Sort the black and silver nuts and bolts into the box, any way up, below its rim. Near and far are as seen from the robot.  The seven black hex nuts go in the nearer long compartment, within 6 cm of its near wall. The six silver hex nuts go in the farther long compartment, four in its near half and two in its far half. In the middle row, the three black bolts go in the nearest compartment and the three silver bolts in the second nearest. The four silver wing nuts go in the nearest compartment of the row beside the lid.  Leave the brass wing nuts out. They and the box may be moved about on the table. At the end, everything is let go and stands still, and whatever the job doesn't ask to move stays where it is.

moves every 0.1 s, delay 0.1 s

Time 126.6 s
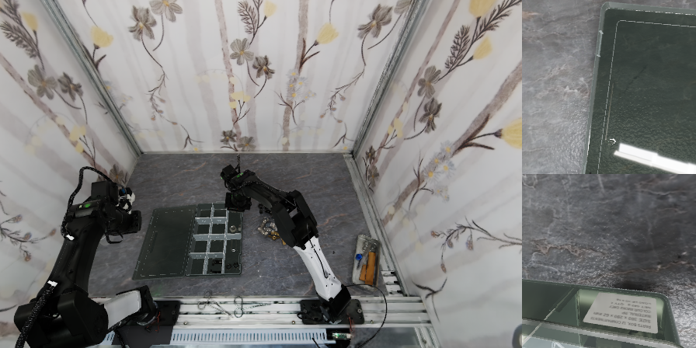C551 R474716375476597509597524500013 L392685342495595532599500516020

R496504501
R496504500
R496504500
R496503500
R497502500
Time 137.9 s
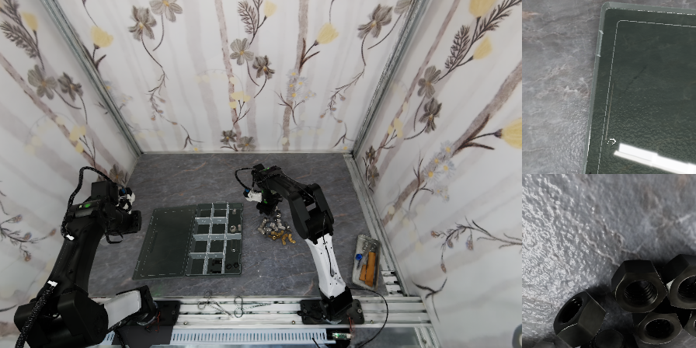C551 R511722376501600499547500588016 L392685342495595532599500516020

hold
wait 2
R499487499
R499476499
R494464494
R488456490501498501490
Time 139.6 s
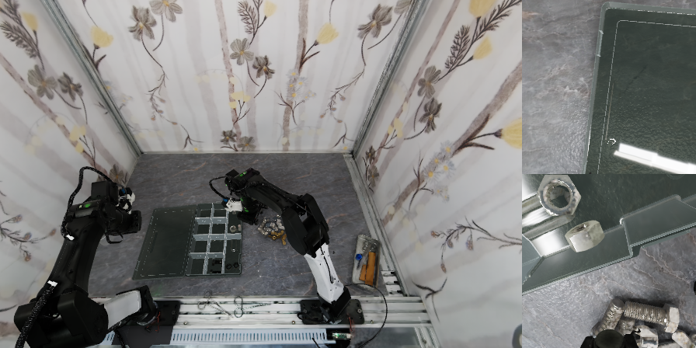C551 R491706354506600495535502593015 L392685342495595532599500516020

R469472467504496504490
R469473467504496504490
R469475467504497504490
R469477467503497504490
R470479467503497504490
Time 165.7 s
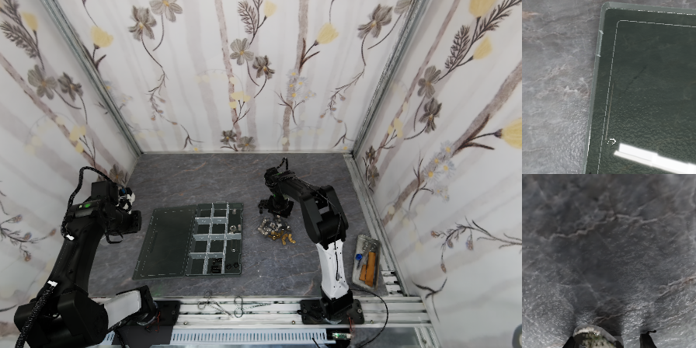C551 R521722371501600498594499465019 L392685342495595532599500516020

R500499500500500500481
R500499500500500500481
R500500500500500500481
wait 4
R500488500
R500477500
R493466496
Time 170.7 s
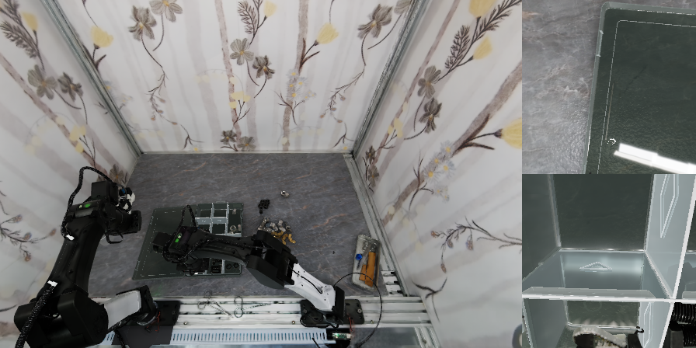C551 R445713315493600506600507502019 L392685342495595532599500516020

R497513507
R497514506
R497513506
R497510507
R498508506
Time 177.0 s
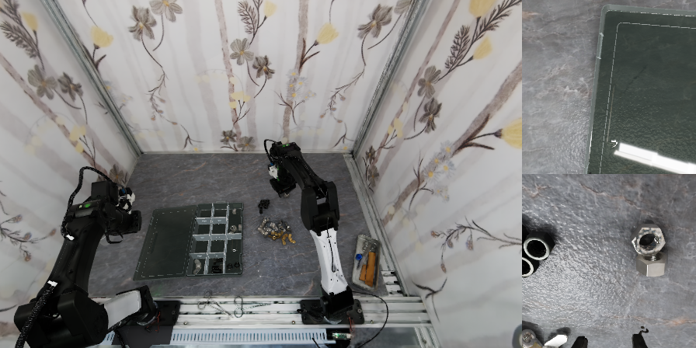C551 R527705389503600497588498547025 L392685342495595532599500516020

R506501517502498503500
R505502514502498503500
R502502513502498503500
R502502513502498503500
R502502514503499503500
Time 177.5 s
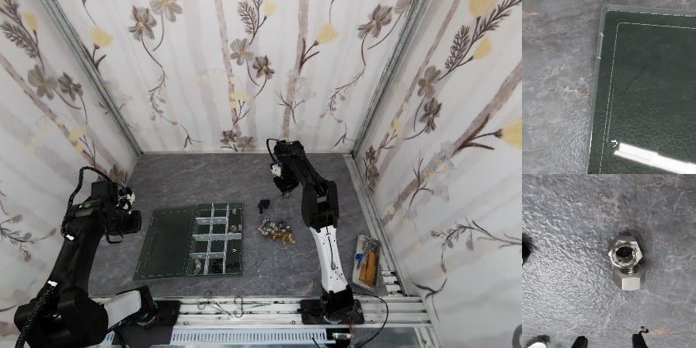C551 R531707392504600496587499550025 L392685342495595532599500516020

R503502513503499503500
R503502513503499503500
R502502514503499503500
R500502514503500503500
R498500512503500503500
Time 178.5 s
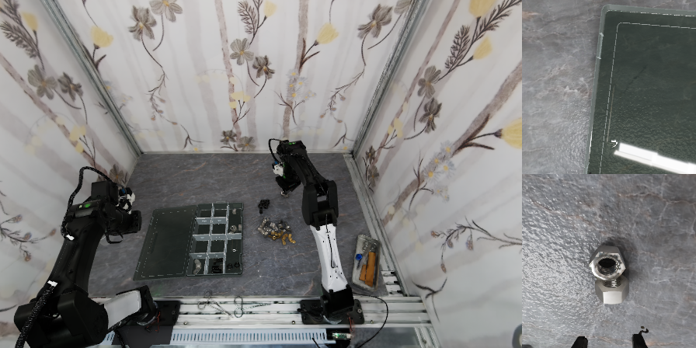C551 R533709395503600497586499551025 L392685342495595532599500516020

R498500505502501503500
R498501504
R497501503
R497501501
R498501500
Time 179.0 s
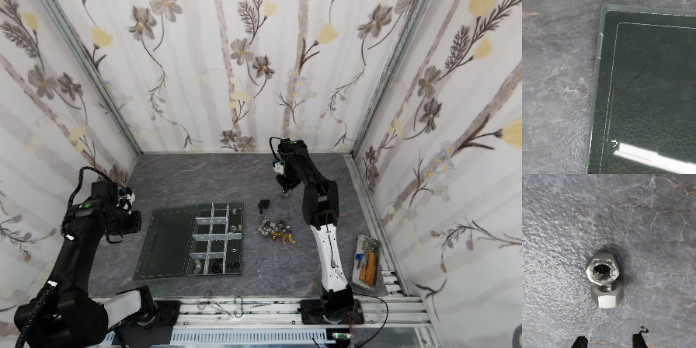C551 R533709397501600499586500550025 L392685342495595532599500516020

hold
hold
hold
R500501498
R500500498
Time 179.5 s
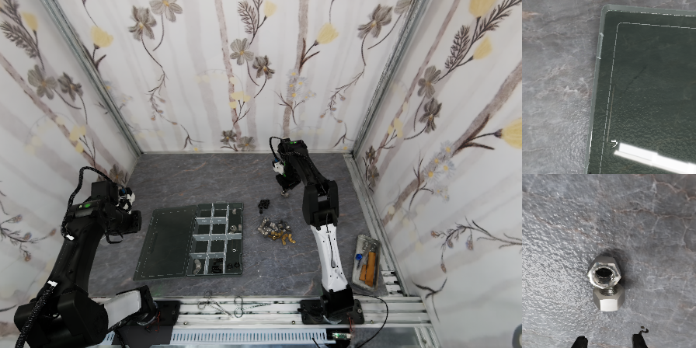C551 R533709397501600499586500550025 L392685342495595532599500516020

hold
hold
R494509506503499501516
R490515511506498503516
R489515513506498504509
R490512514507498504500
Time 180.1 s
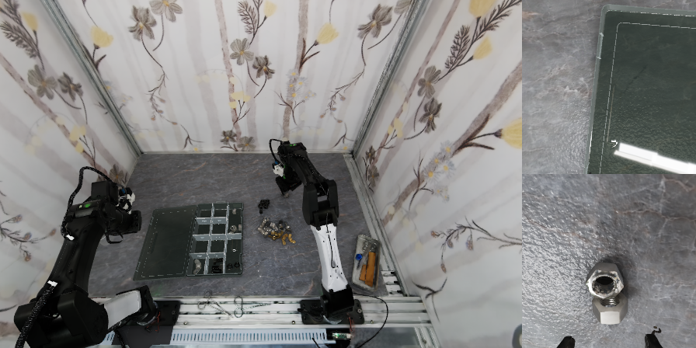C551 R532715397500600498587501550040 L392685342495595532599500516020

R491508515508499503500
R493510511506499502500
R494507509505499501500
R493503508504499501500
R494501507504499501500
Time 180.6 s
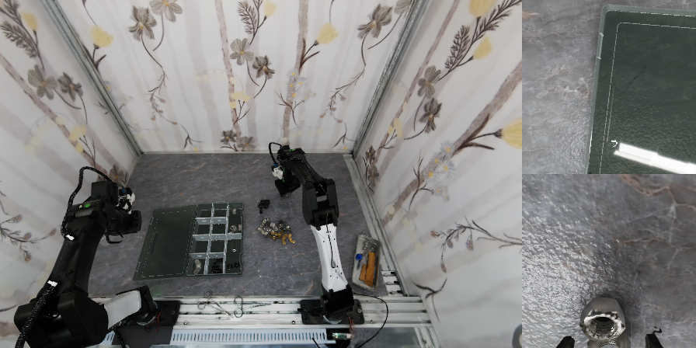C551 R531719399498600502586500550041 L392685342495595532599500516020

R494503504503499501500
R495506503
R495505503
R495504504
R495503503
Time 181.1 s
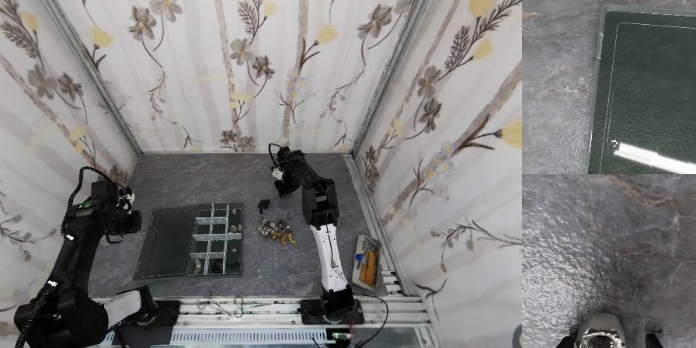C551 R531722400498600504586500550041 L392685342495595532599500516020

R495501502
R495499503
R495498503
R495498503
R495498503
R495498503
R495498503
R495498503
R497498502
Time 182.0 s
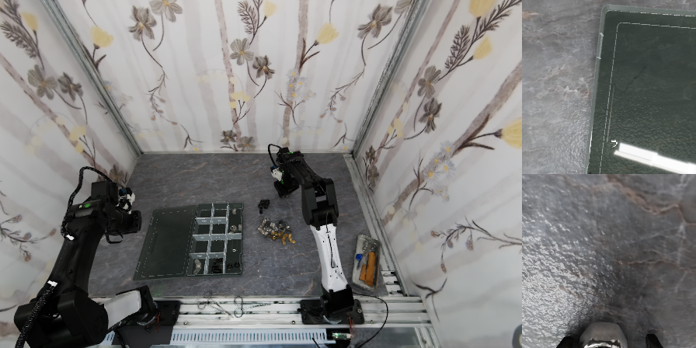C551 R530722400498600504586500551041 L392685342495595532599500516020

R502498501
R504498501
R504499501
R502499501
R501498501
R501499500
hold
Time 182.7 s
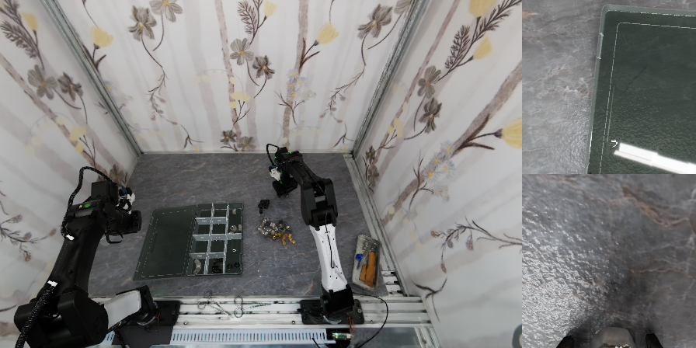C551 R529722401497600506586500552041 L392685342495595532599500516020

R502501498
R502501498
R501501498
R501501499499500500460
R501501499499500500460
R501501499499500500475
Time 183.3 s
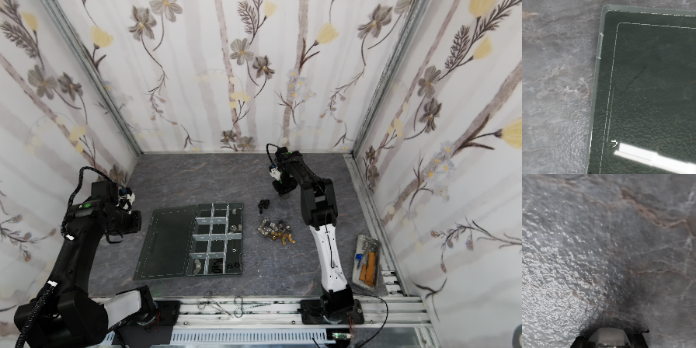C551 R529722401497600506586500552026 L392685342495595532599500516020

R501501500500500500475
R501500501500500500475
R501501501
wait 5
R499488500
R499476499
R493465496500497499490
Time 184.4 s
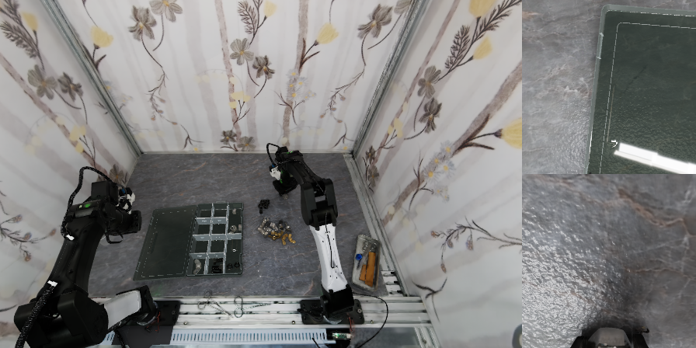C551 R529721401497600505586500551026 L392685342495595532599500516020

R487460491500494499490
R479463482500489498490
R473466476499485497490
R466467472500481496490
R463462474504479496490
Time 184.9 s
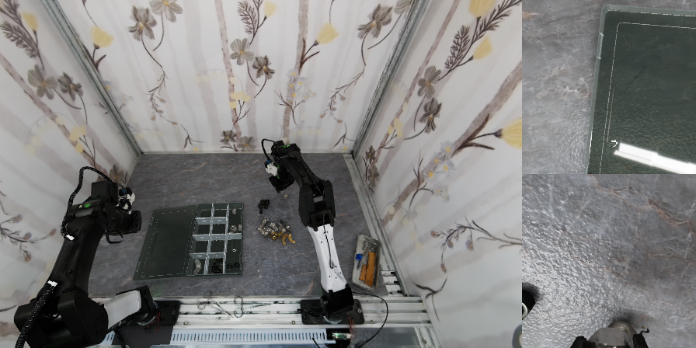C551 R523712398497600504581500559026 L392685342495595532599500516020

R464461476506478496490
R466461476507477496490
R467465476506477496490
R467470476506476496490
R466474475506476496490
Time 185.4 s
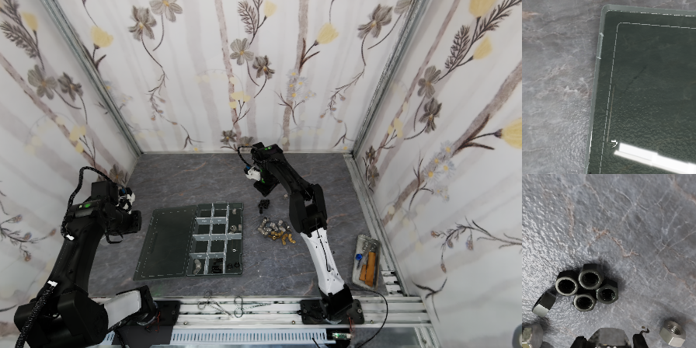C551 R506705389500600505558496581026 L392685342495595532599500516020

R465474476506476496490
R465474476506476496490
R465475476506476496490
R465479477506478496490
R465485477505479496490
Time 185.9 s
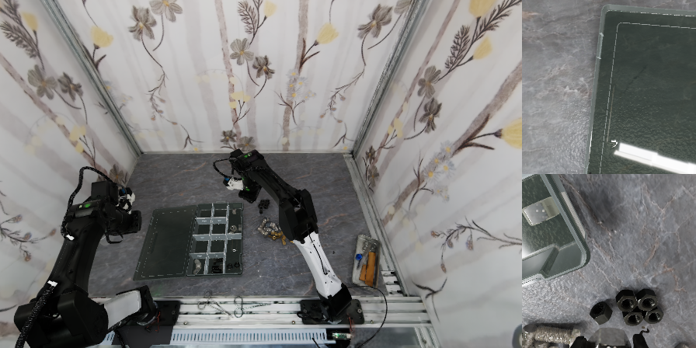C551 R490701380502600509530491595026 L392685342495595532599500516020

R466493477504481496490
R467501478503482495490
R474515481502488495490
R480524485501492495490
R492529492501496496490
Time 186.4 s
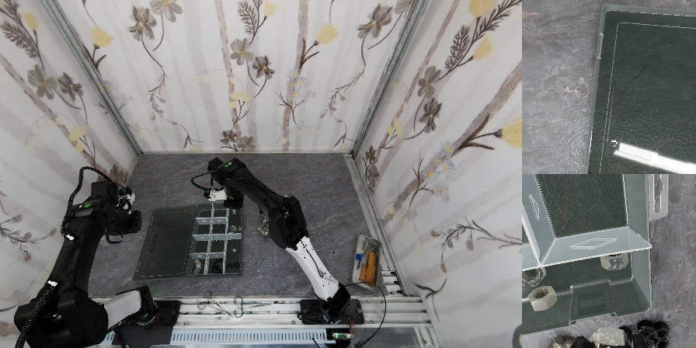C551 R477702371503599512510488599026 L392685342495595532599500516020

R498530499502498498490
R501529502
R498514504504499500490
R496504506505500502490
R496502505505500502490
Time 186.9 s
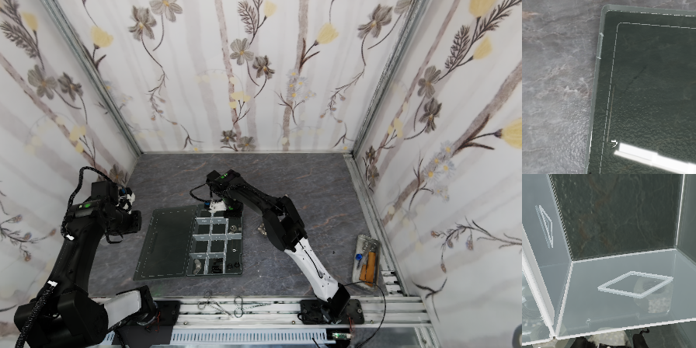C551 R477713369506599510508490599026 L392685342495595532599500516020

R499505502503500501490
R501505501
R501504501503500500490
R501504501
R501504500
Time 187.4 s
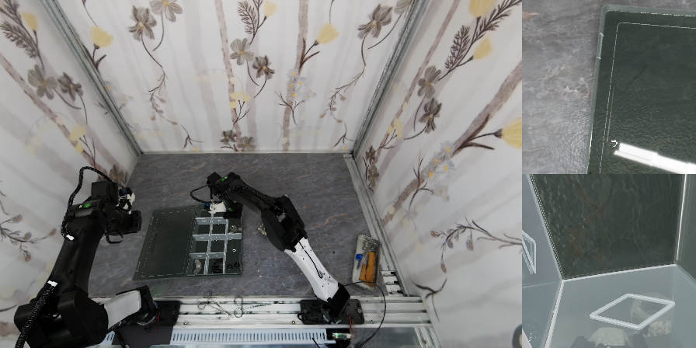C551 R476717369505599511508489599026 L392685342495595532599500516020

R501501501
hold
R501496501
R501495500
R502495500
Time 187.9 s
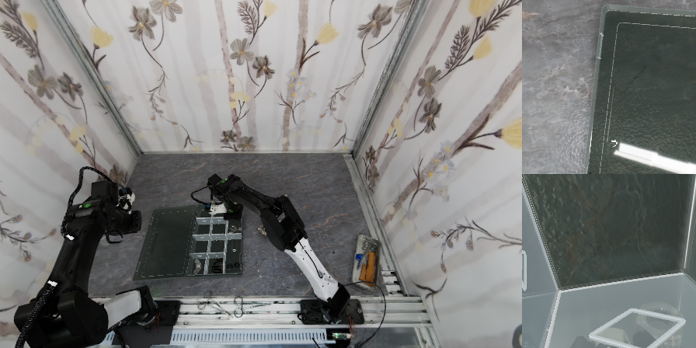C551 R476719370505599511508488599026 L392685342495595532599500516020

R502495499
R502495499
R502494500
R502494501
R502495500
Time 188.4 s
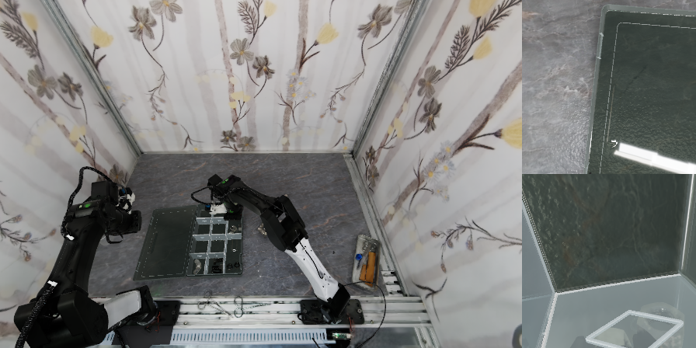C551 R476719370505599513508487599026 L392685342495595532599500516020

R501495500
R500496499
R500497499
R499498499
hold
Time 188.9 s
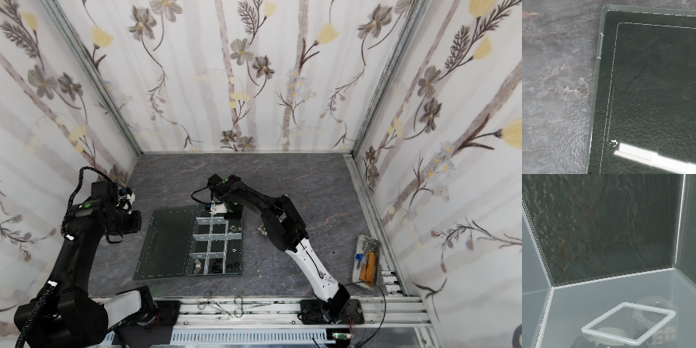C551 R477718370505599514508486599026 L392685342495595532599500516020

hold
hold
hold
hold
hold
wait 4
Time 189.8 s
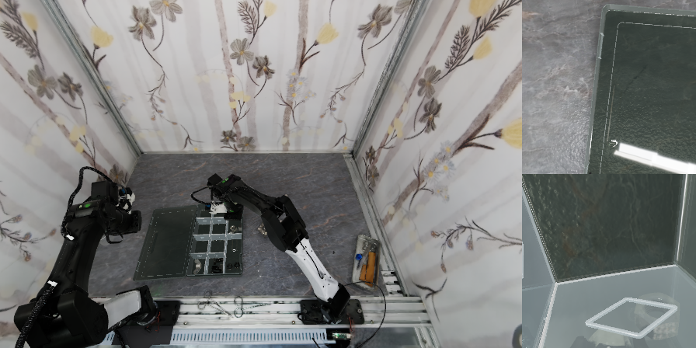C551 R477717370506599513508486599026 L392685342495595532599500516020

R499501501500500501514
R499501501500500501505
hold
hold
hold
hold
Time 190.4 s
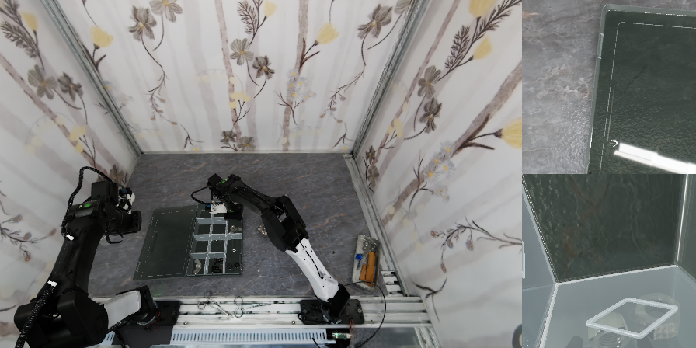C551 R477718370505599513508486599031 L392685342495595532599500516020

hold
R498488500
R498476499
R498462500
R500458498
R509464498498503498500
R516473497496506497500
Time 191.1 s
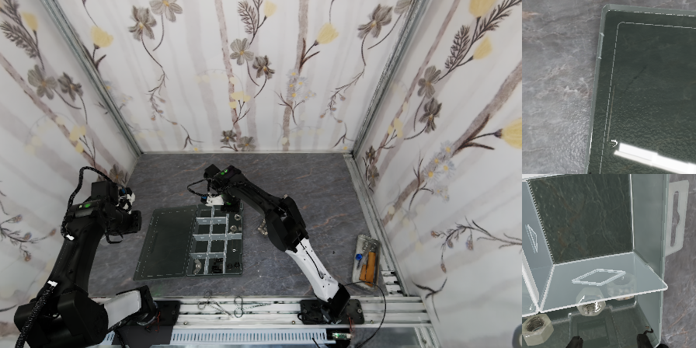C551 R474701373500598519508481598031 L392685342495595532599500516020

R525490499494514497500
R532499503493521498500
R534506507493526499500
R532504508495528501500
R528502507496529502500
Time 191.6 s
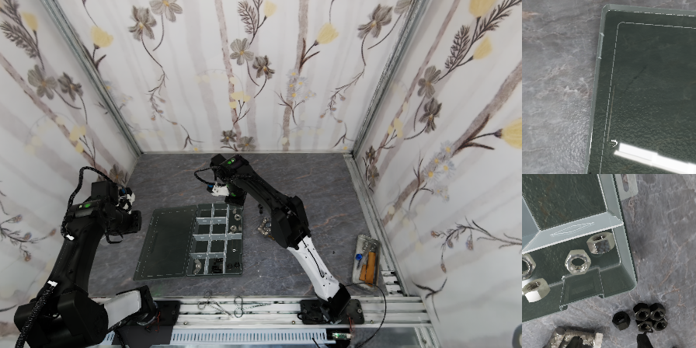C551 R484697375504599514530486594031 L392685342495595532599500516020

R524500506497529503500
R521500507498529504500
R522502507498530504500
R521503507498530504500
R520503509498530504500
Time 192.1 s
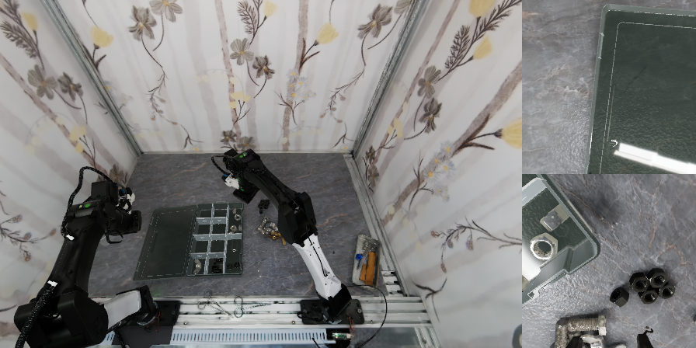C551 R493696378505599510561489579031 L392685342495595532599500516020

R518503509499530504500
R518503509499530504500
R518504508498530503500
R518504508499530503500
R518504508499530503500
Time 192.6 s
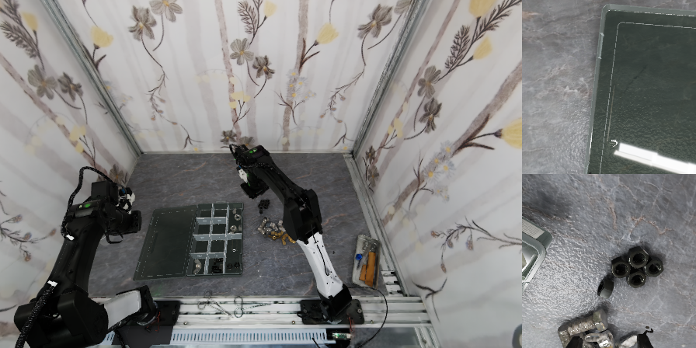C551 R500697382504600507585493553031 L392685342495595532599500516020

R519505508498530503500
R518504509499530503500
R519505509499531503500
R518506508498531502500
R518506508498531502500
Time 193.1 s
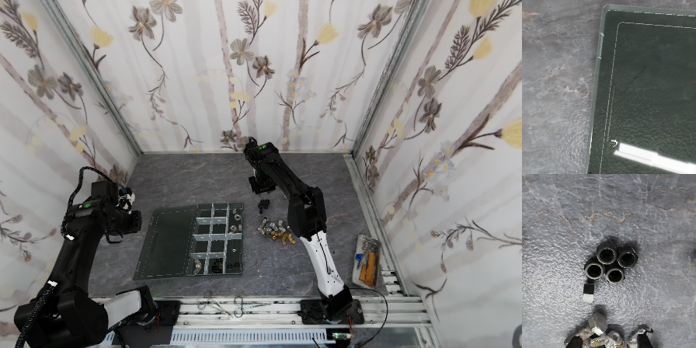C551 R506697384503600505597496523031 L392685342495595532599500516020

R519506508498530502500
R519507509498530502500
R519509509498530501500
R519510509498530501500
R519512510497530501500
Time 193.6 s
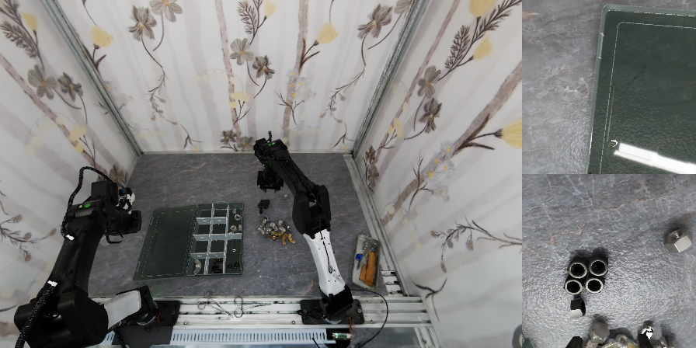C551 R514697388501600504599500484031 L392685342495595532599500516020

R520513510497531501500
R521515511497531500500
R521519510496531500500
R521522511495530500500
R521525511494530500500
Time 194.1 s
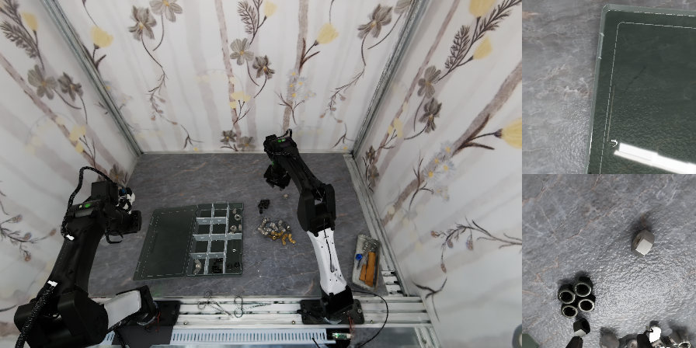C551 R521697392499600505587503450031 L392685342495595532599500516020

R522528511494529499500
R521528508494527499500
R518526505494522499500
R514525505495518499500
R510527504495515498500
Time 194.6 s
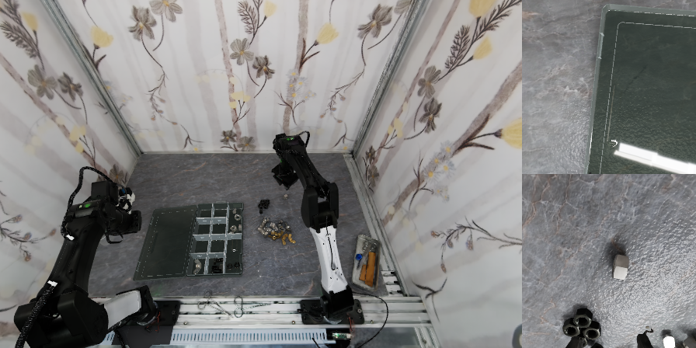C551 R528699395499600503568503427031 L392685342495595532599500516020

R509529504495512498500
R509530503495511498500
R510529503495511498500
R511530502494511498500
R509529501494509498500
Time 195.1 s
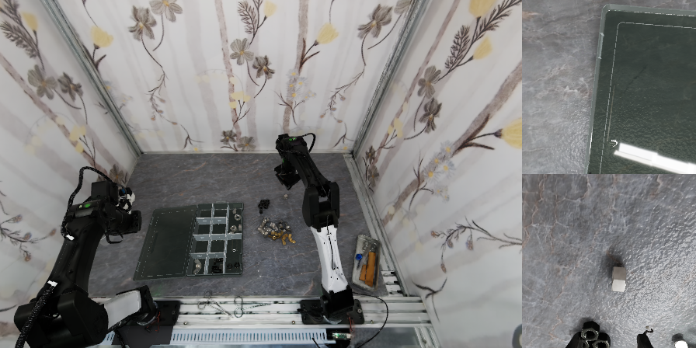C551 R530701397498600503559504419031 L392685342495595532599500516020

R507528500494506498500
R506526500494504498500
R505524499495503498500
R505524499495502498500
R505523499495502498500
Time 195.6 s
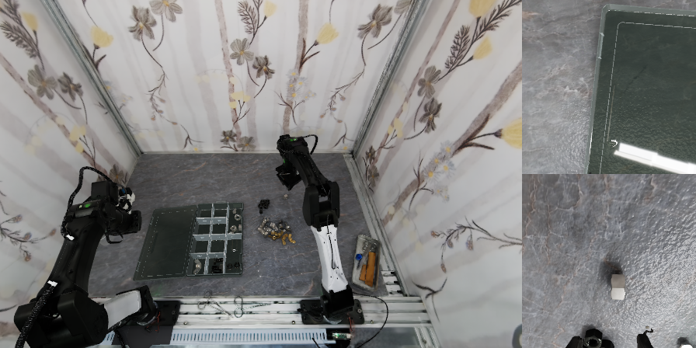C551 R530703397498600503555503417031 L392685342495595532599500516020

R505523498495502498500
R505521498495502498500
R504515498496501498500
R502506499
hold
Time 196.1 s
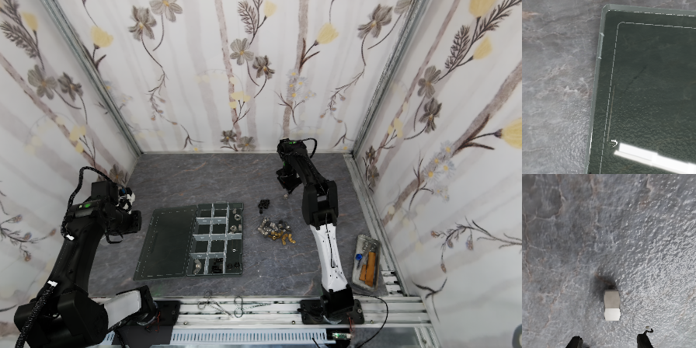C551 R532710397500600497554498416031 L392685342495595532599500516020

R501496500
R501496500
R501496500
R501496500
R501496500
R500496500
R500496500
R500496500
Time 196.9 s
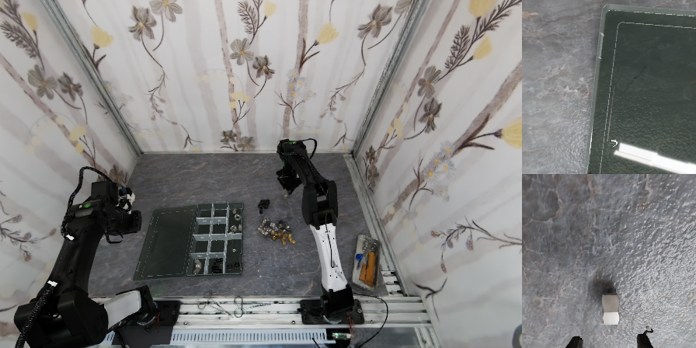C551 R532710397500600497554498416031 L392685342495595532599500516020

R500496500
R499497501
R499497501
R499497501
R499497501
R499498501
R496507497501497500500
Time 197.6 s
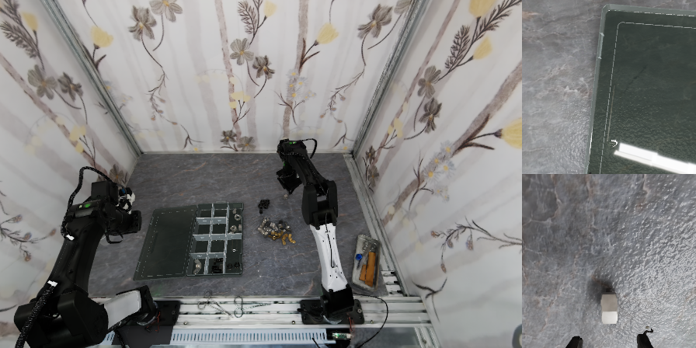C551 R532709397500600497554498416031 L392685342495595532599500516020

R493516494501495500500
R493519493500495500500
R493517499502496501500
R492513504504496501500
R495511504503497501500
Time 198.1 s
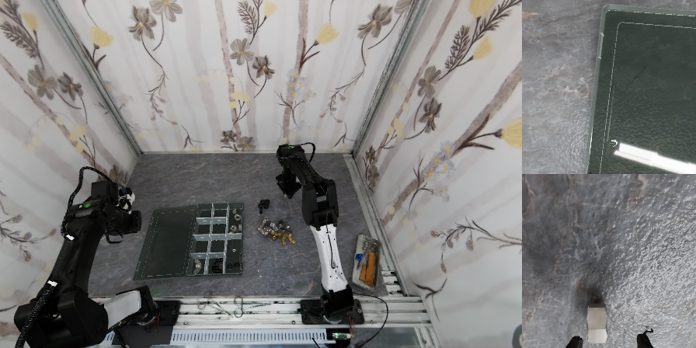C551 R532715394501600495555495417031 L392685342495595532599500516020

R496509504503498501500
R496508503503498501500
R497507500
R497506500
R497505501
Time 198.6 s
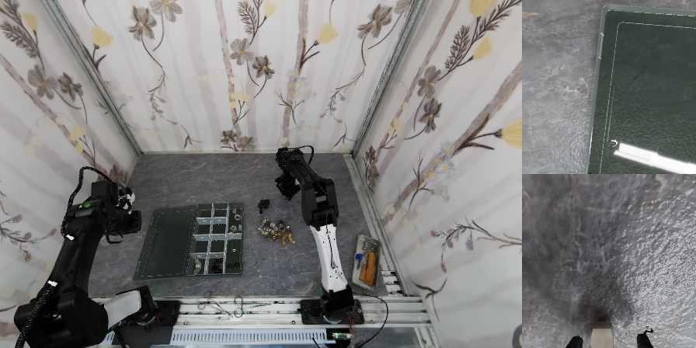C551 R531720395501600497556497417031 L392685342495595532599500516020

R497506501
R497508499
R497506499
R497504499
R497502499
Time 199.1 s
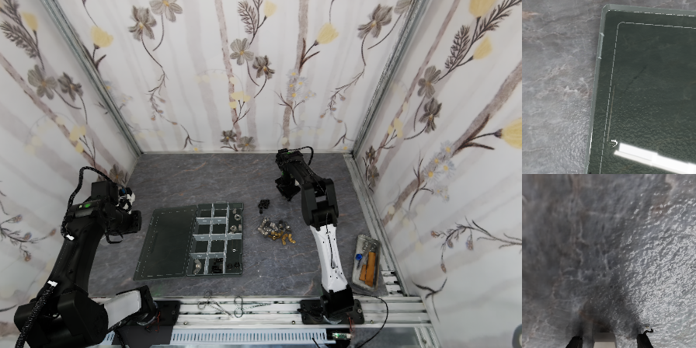C551 R531721395501600497556497417031 L392685342495595532599500516020

R497501499
R497501498
R497500499
R498499500
R499498501
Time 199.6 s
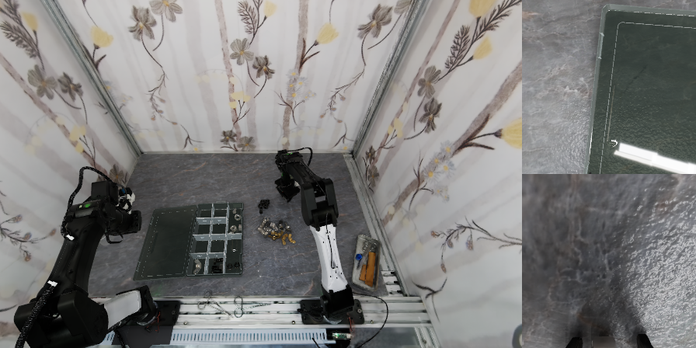C551 R531722395501600498557498418031 L392685342495595532599500516020

R500498500
hold
hold
hold
hold
R500501500499500500469
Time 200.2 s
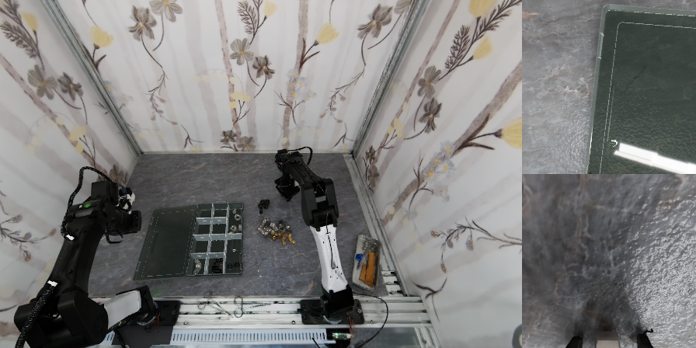C551 R531722395500600498557498418031 L392685342495595532599500516020

R500501499499500500469
R500500500500500500488
R500501500499500500488
R500501500499500500488
R499489499
R499477500
R494467496500498500490
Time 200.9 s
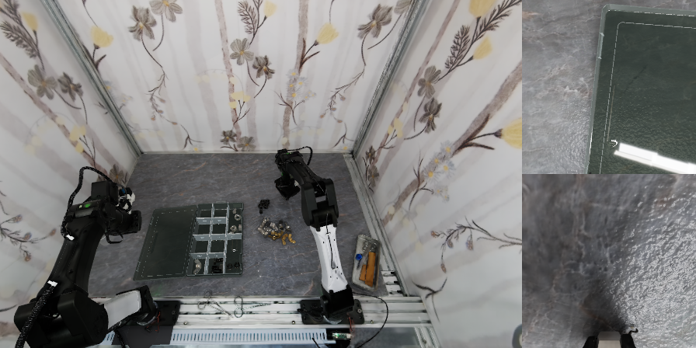C551 R531720395501600498557498418013 L392685342495595532599500516020

R489463490499496500490
R482466480498491500490
R476465476498488500490
R472468474498485500490
R470471473498484500490
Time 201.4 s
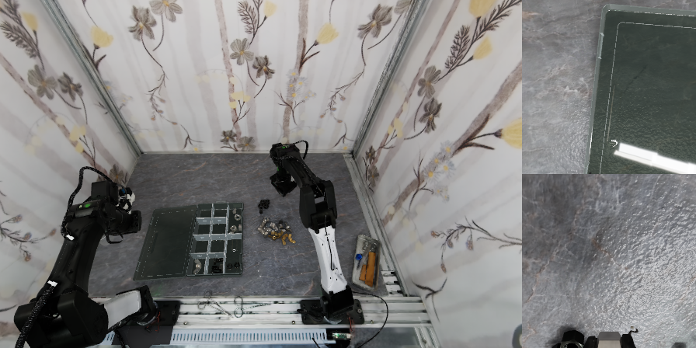C551 R523708390501600497566497425013 L392685342495595532599500516020

R470477473498482500490
R471480472497481500490
R470482472498480500490
R470484472498480501490
R469485472498480501490
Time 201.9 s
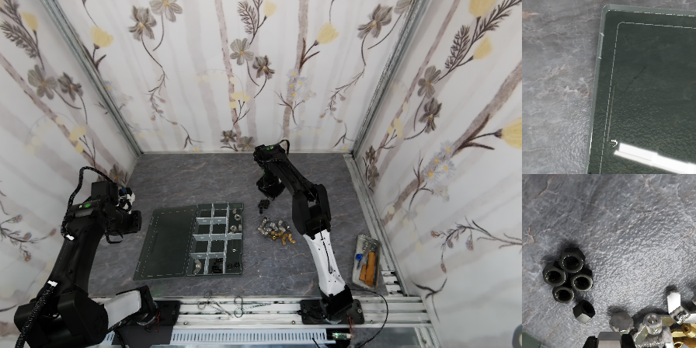C551 R511702380503600494581495442013 L392685342495595532599500516020

R469487471497479501490
R469490471497479501490
R468491471497479502490
R468492472497480503490
R467492472497480503490
